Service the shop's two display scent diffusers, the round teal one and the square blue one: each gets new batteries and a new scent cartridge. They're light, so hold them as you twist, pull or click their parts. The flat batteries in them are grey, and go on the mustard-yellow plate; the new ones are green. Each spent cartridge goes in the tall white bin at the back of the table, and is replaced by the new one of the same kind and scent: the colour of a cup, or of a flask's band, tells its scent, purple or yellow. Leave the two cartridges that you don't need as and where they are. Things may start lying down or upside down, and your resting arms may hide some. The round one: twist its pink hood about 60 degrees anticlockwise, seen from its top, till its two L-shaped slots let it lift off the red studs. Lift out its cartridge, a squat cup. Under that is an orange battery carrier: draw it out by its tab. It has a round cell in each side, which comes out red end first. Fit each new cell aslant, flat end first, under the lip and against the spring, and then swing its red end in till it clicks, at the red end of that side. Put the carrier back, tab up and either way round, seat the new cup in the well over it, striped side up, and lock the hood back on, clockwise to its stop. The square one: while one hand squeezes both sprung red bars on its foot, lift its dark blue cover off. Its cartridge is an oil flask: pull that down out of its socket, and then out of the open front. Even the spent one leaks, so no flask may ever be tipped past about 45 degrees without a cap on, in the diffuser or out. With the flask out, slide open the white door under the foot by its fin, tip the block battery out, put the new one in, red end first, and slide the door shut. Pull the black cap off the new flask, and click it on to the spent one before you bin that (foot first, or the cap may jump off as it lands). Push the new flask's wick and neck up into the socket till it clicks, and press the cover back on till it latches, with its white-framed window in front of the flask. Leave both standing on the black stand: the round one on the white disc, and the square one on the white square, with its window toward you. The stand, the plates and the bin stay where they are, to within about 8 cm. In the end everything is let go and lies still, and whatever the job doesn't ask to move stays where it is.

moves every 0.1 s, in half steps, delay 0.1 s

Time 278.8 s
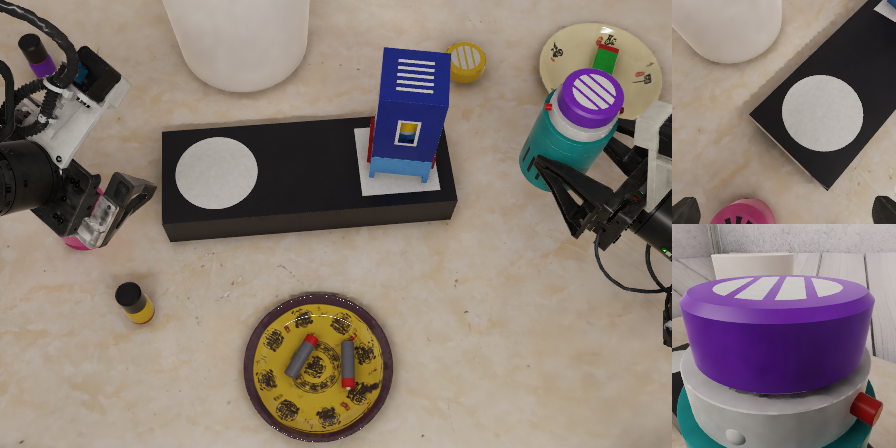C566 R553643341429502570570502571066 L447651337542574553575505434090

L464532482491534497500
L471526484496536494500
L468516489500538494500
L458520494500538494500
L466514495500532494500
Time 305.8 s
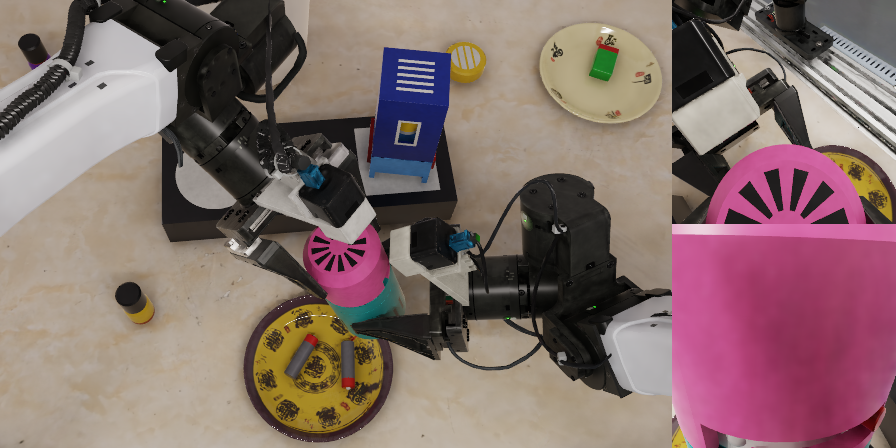C566 R505657307404528506507503600066 L503640307567559454438509422066

R497498478501486504490 L485462470496502494490
R499498479501488503490 L486464472496502494490
R498500480501488503490 L488466473496504494490
R500502481499490502490 L490468473495504496490
R500504481497490501490 L490468473493504496490
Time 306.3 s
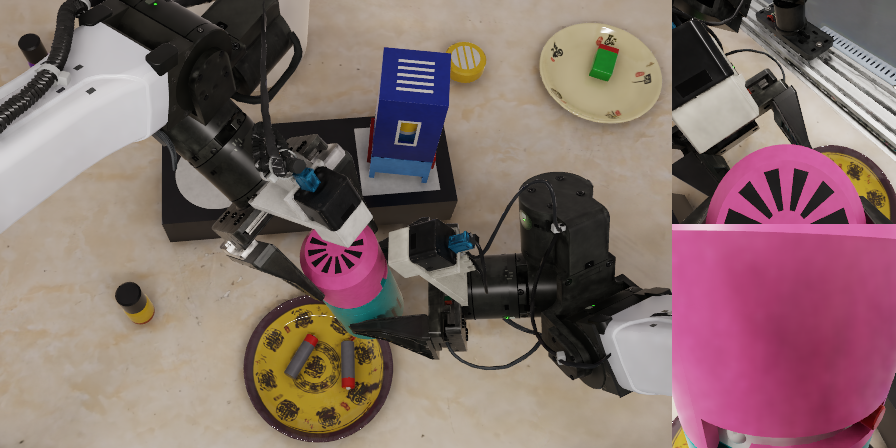C566 R504656306404527505506501600066 L502639306567559455439510422066

R500504481497490501490 L490468473493504496490
R500504481497490501490 L490470473493504496490
R501506479496490501490 L489472475493504496490
R502508480496492501490 L491474476491504495490
R502510480494492500490 L493478477491504497490
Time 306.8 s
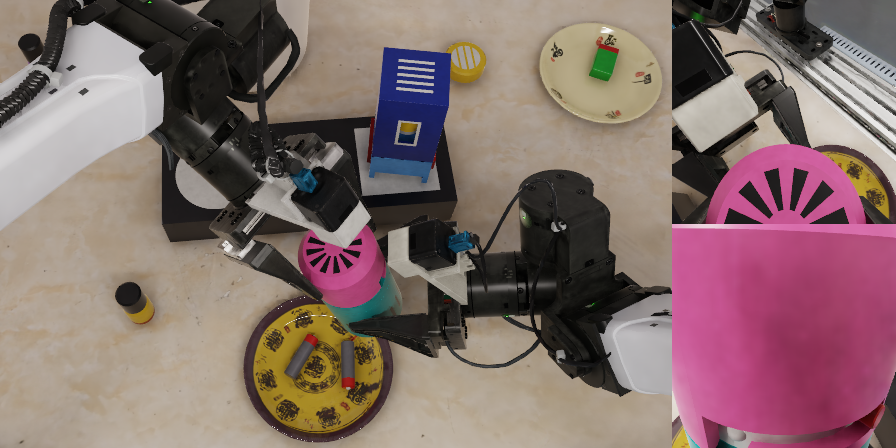C566 R504655306404527505505499600066 L502638306567559456439511422066

R504512480494492500490 L494482479491504497490
R504514482494494500490 L496482480491502497490
R505514485492494499490 L497484482491502497490
R504514487492496499490 L497484484492502498490
R506516489492498498490 L498486487492500498490
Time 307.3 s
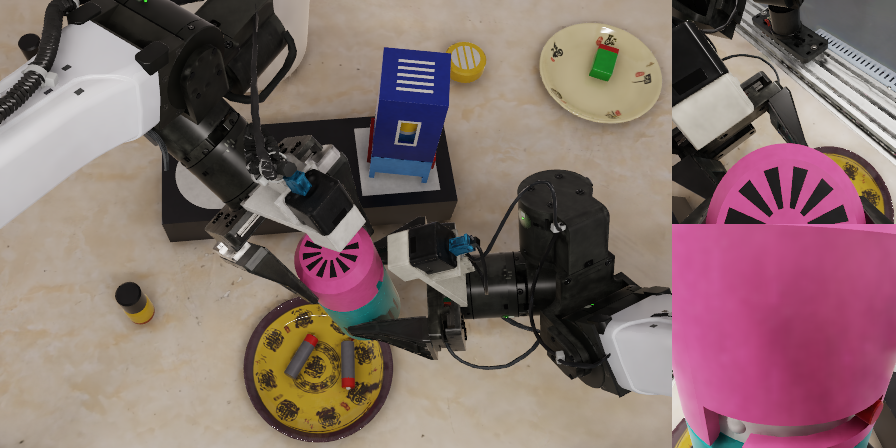C566 R503654305403525502502499600066 L501637305567559454437512423066

R505516491494498498490 L499488489494500500490
R506516494495500496490 L501490492494498500490
R506518496495500496490 L500490494494498500490
R506518496495502496490 L500490494
R506518496495502496490 L500490494
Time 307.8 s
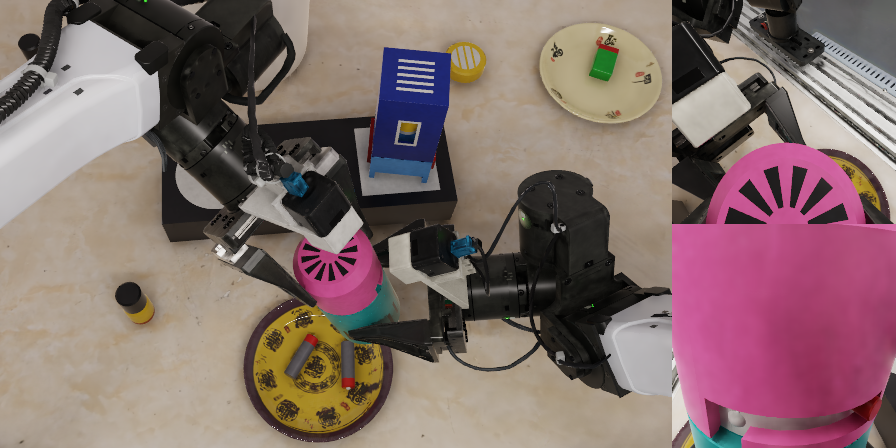C566 R503654304403524500500499600066 L501637304567558453437511423066

R507518498493502496490 L500492494
R507520498493502496490 L501492496
R507520498493502496490 L501494496
R507520498493502496490 L501494496
R507520498494504494490 L501494496
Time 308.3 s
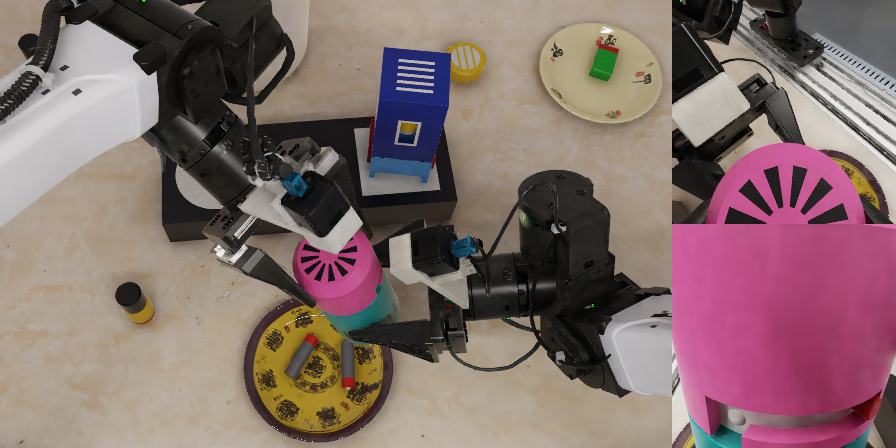C566 R503654304403524500499499600066 L501636304567558453437511423066

R507522498494504494490 L501494496
R506522500494504494490 L501496498
R506522500494504494490 L501496498
R506522500496504494490 L501496498
R506522500496504494490 L501496498
R506522500496504494490 L501496498
R506522500496504494490 L501496498
R508522502496504494490
R508522502496504492490
R508522502496506492490 L501504498
R508522502496506492490 L503508499
R508524502496506492490 L505514497
R508524502496506492490 L505518497
R508524502496506492490 L505518497
R508524502496506492490 L505518497
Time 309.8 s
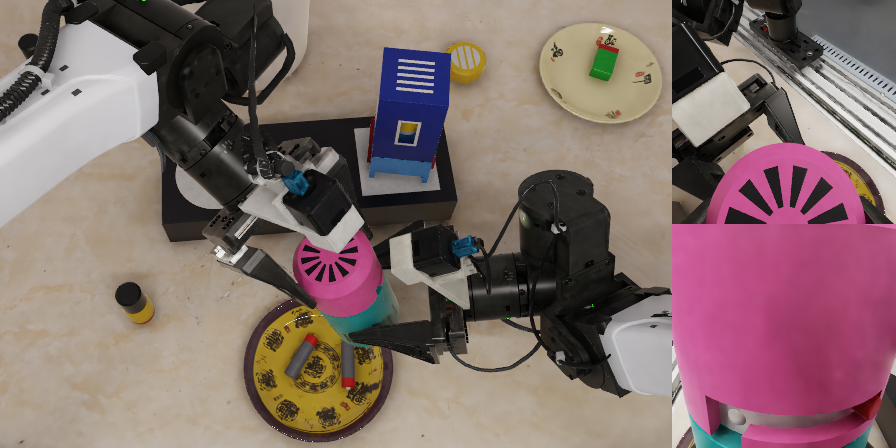C566 R503653304403523498498500600066 L501636304567558453437510423066

R508522502496506492490 L504518499
R508524502496506492490 L504518499
R507524504496506492490 L504518499
R507522504498506493490 L504516499
R506520508500506494490 L504514501
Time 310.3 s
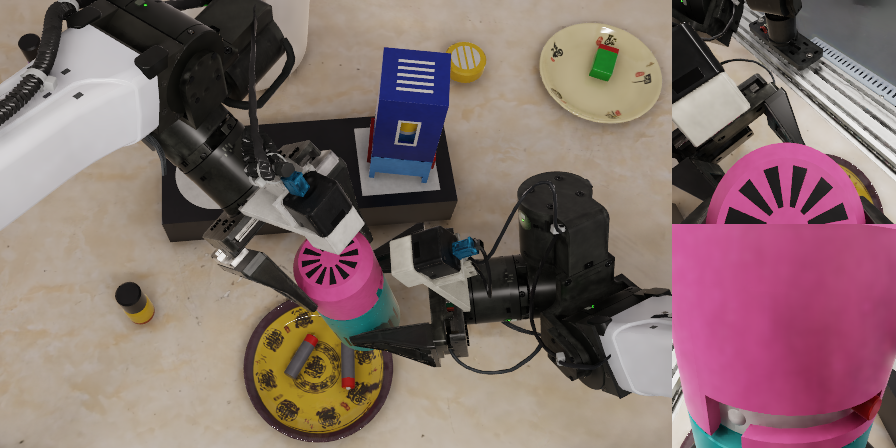C566 R503654303403523497498502600066 L501637303567557452438509422066

R505516510500506494490 L503510503
R505514510501506496490 L503508503
R503510509501506496490 L501506503
R503510509501506496490 L501506503
R503510509501506496490 L501504503
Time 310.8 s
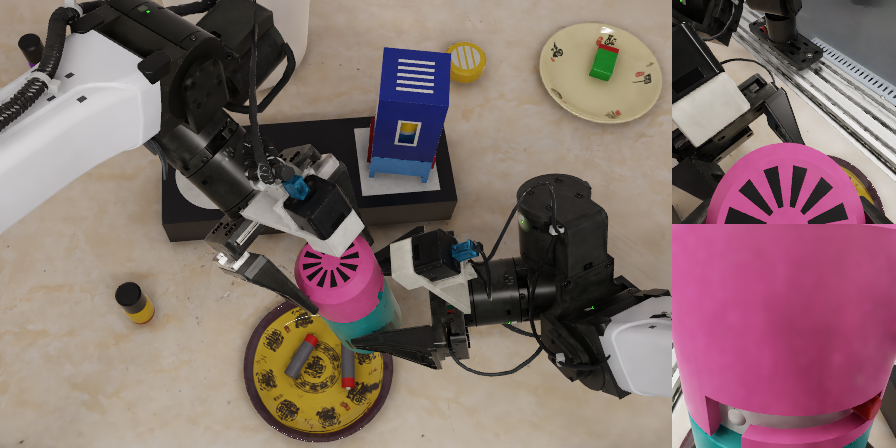C566 R504655303403524497498502600066 L501638303568556452438509422066

R503510509501506496490 L501504503
R503510509501506496490 L501504503
R503510509501506496490 L501504503
R501510509501506496490 L501504503
R501510509499506496490 L501504503
R501508509499506496490 L501504503
R501510509499506496490 L501502503
R501510509499506496490 L501502503
R501508509499506496490
R502508507499506496490
R502508507499506496490
R501508509499506496490
R502508507499506496490
R502508507499506496490
R502506507499506497490
R502506507497504497490
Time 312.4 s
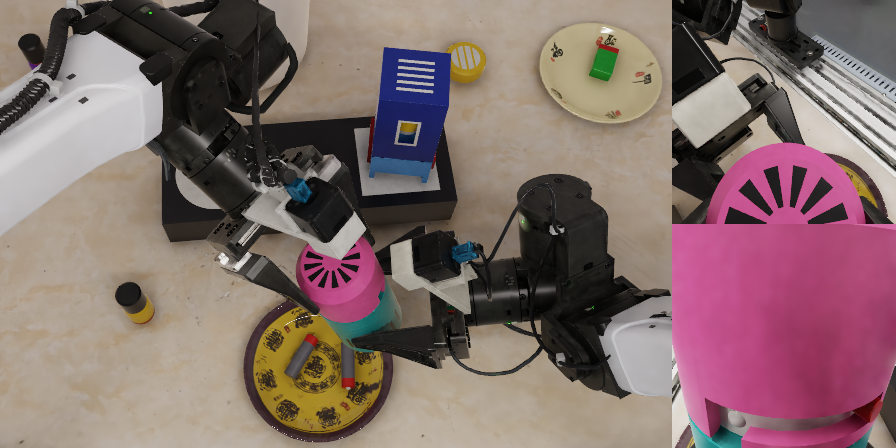C566 R504655303403524498498501600066 L501638303567557453438509422066

R502506507497504497490
R501506504497504497490
R500506506497504497490
R502506507497504497490
R502506507497504497490
R501506504497504497490
R500506506497504497490
R500506506497504497490
R501506504497504497523
R501504504497504497523
R502504507496506499520
R505494529484516497500 L499514516509498499490
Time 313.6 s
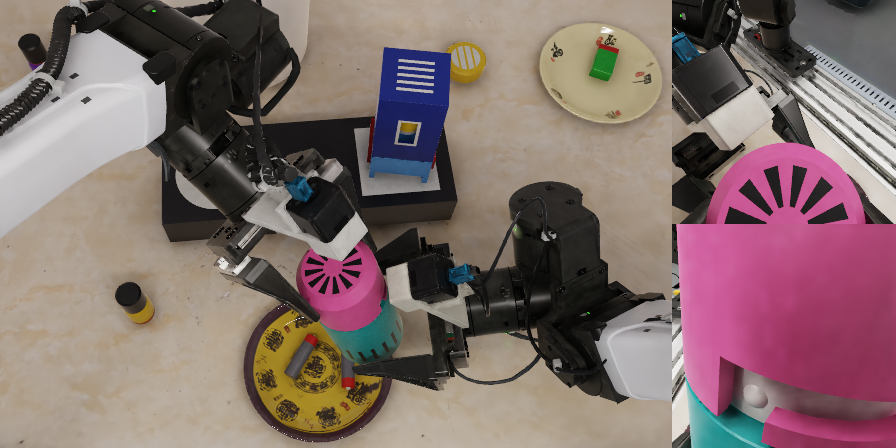C566 R503657299403525493492494599088 L502636300567554449437505423066

R506490533482520498500 L498520527515498501490
R505490531479518499500 L498520527515498501490
R526484530479518499500 L499520523515498501490
R541478524481514500500 L496520520512498502490
R548476514483510501500 L495518515509498503490
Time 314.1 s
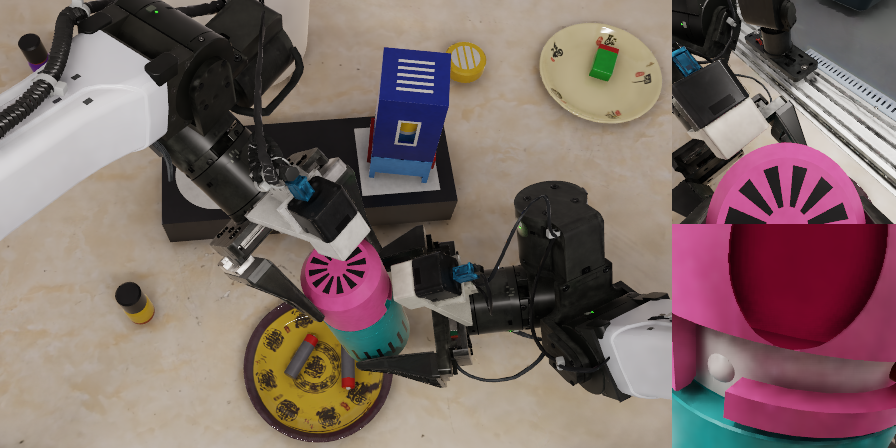C566 R506657302404526498496494600088 L502636301568554450437508423066

R532478500483502501500 L493514508504498506490
R524484491480498502500 L495508503
R523488489479498501500
R524486491480498502500
R522484490482498503500
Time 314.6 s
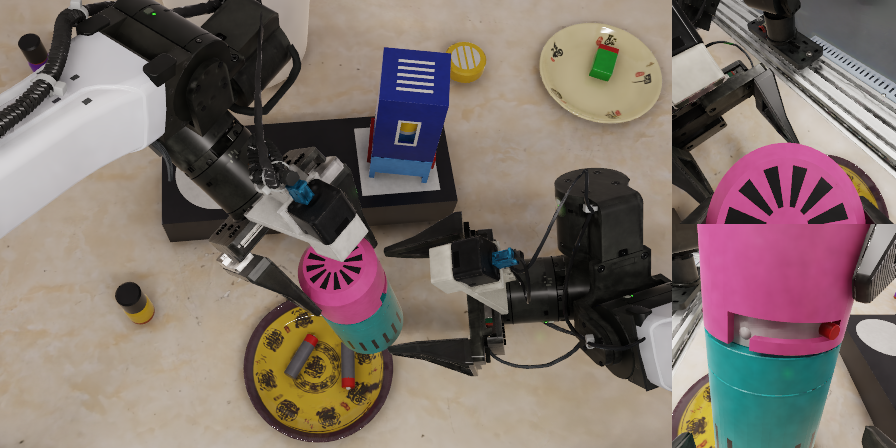C566 R513655304404527502500494600088 L502638303567557452437510423066

R518484491482498503500
R516484489482498505500
R516484489482498505500
R516482490482498505500
R509482490482500505500
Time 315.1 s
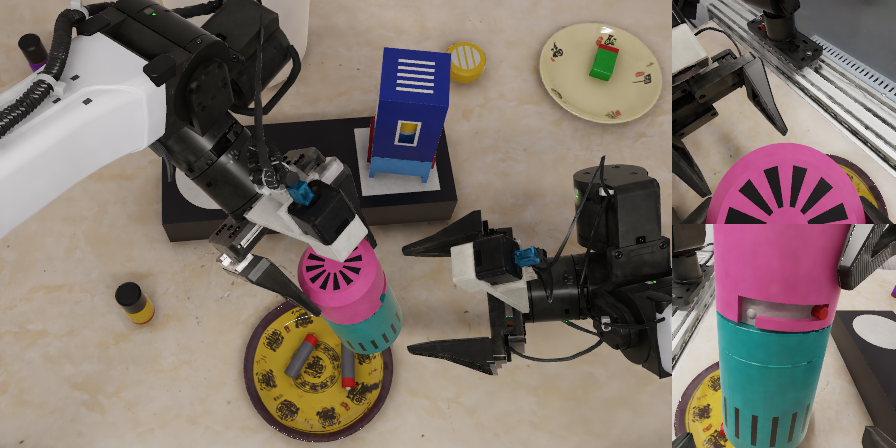C566 R517655304404527501499493600088 L502638303567557452437510423066

R505484491482500505500
R501486490482500505500
R501488492482500505500
R500486494482500505500
R500486494482500505500
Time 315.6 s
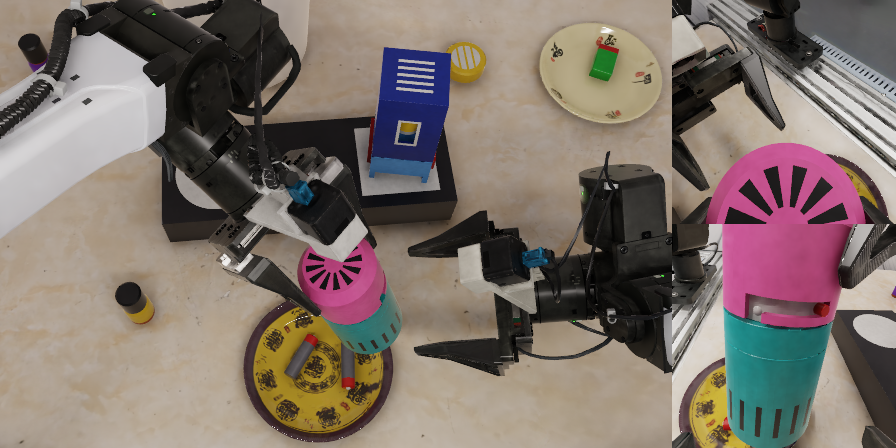C566 R518654304404527500499493600088 L502638303567557452437510423066

R499486497484502503500
R499490497486502504500
R498494499489502503500
R500498500491502501500
hold
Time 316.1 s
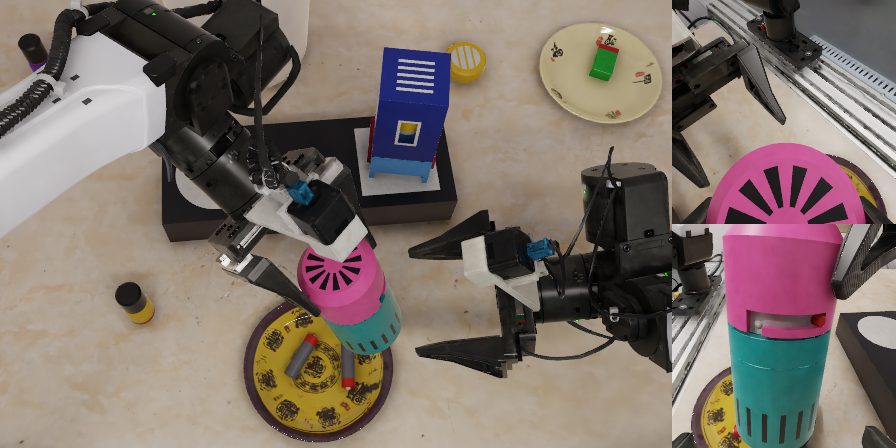C566 R518653303403525499499499600088 L501638303567557452437509423066

hold
hold
hold
L484498524499486502490
L465500548498470508490
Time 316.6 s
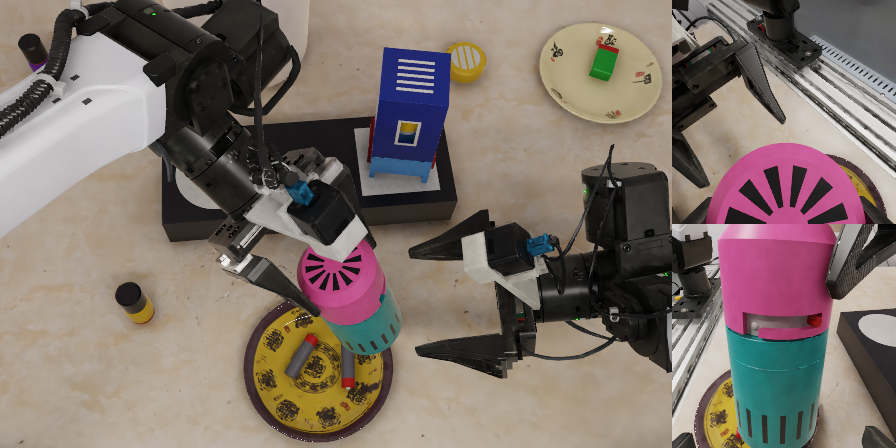C566 R518652303403525499499502600088 L501638303567557452437509423066

L468500546498472506490
L464494558502466507490
L465494562505464510490
L473496550506472508490
L465498560505466510490
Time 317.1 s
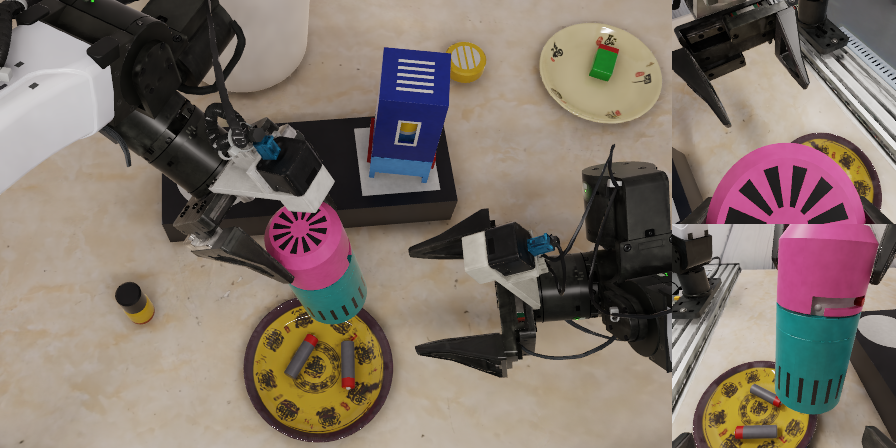C566 R518652303403525499499502600088 L494639312573558464454501411066

L461500567504462512490
L469500555505468510490
L464496564506464513490
L462496570506462513490
L471496558507470511490
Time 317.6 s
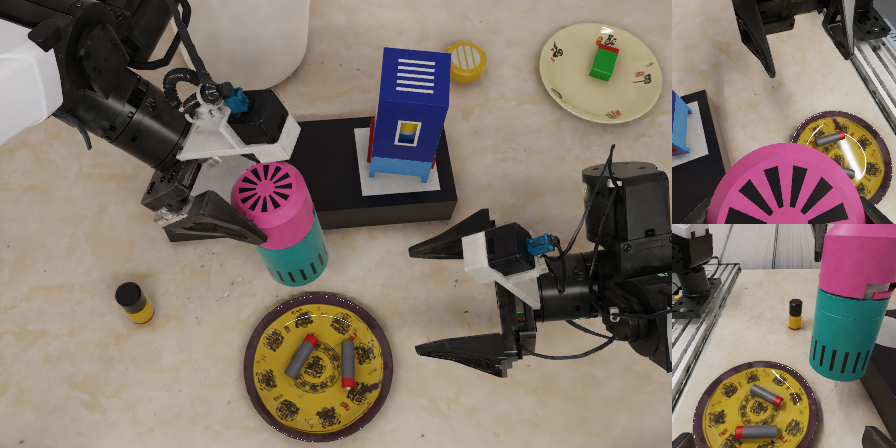C566 R518652303403525499499501600088 L486640321575563478474496403066

L463496568507464511490
L459496575508460513490
L469494563509468511490
L465494568511466512490
L468492565511466512490
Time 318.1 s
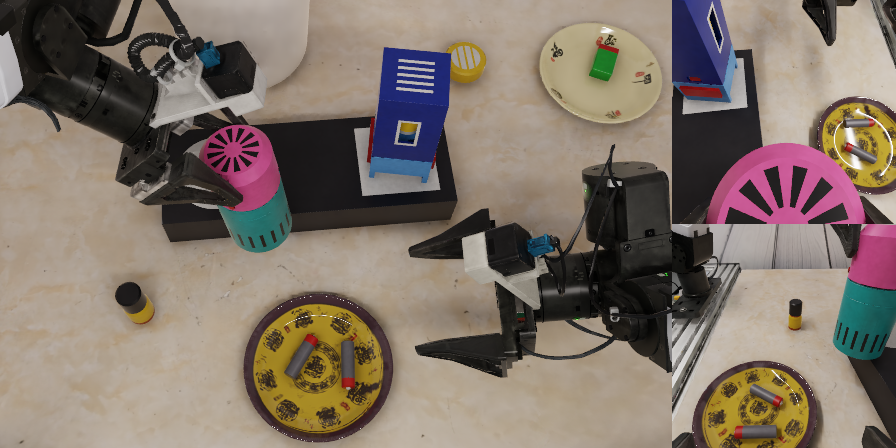C566 R518652303403525499499501600088 L479641331573568492496492400066

L467488567511466510490
L475486557514474509490
L478484554514478509490
L483482551516482508490
L483480553516482508490
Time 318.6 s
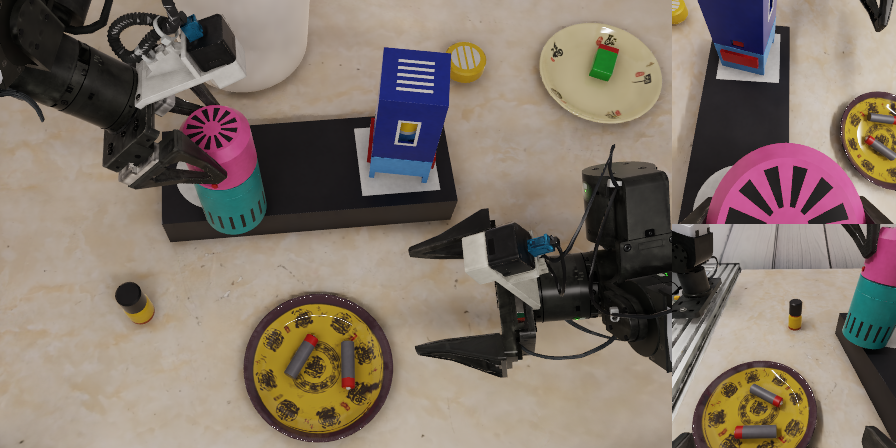C566 R518652303403525499499501600088 L473643337570572500512489401066

L484478556519482506490
L486478554519484506490
L489476553519486506490
L489476553519486506490
L488476555519486506490
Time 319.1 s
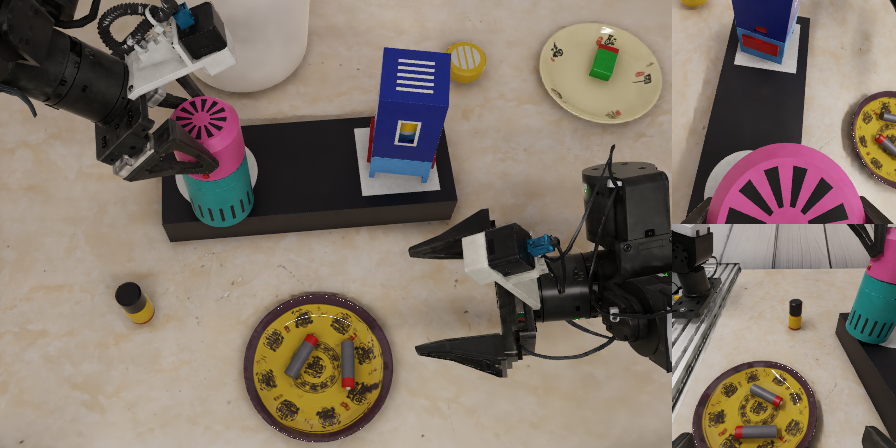C566 R518652303403525499499501600088 L471643340567574505521488403066

L489480551519488506490
L493480546520490504490
L496482543520494504490
L498482539520496502490
L498482539520496502490
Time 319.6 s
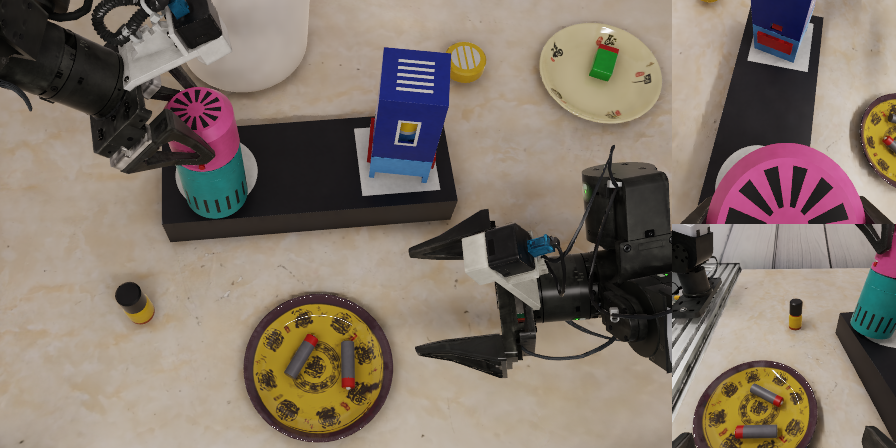C566 R518652303403525499499501600088 L469643342566575508525488404066

L498482539520496502490
L499482535518496504490
L499484527514498502490
L501490517508498501490
L501498504
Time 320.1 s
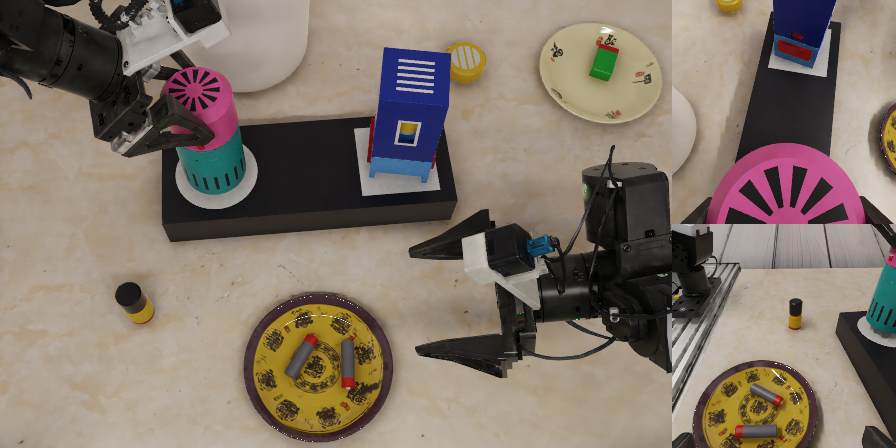C566 R518652303403525499499501600088 L469641346565575514526496404066

hold
L501504498
L501504496
L501504496
L501504496
L499504496
L499504496
L499504496
L499504496
L497512495
L497518497
L494520498
